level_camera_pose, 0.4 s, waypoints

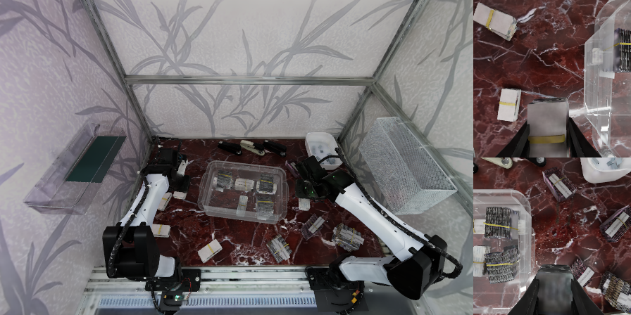R 273 696 401, 6 88 47, 99 0 -13, 32. L -225 742 447, 5 92 38, 99 0 -14, 44. Camera 883, 1 77 63, 100 -1 0
R568674350506588547599500487032 L444685362505592538599500486044

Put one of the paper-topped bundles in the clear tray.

R568674350506588547599500487022 L470681362504591540600500491000
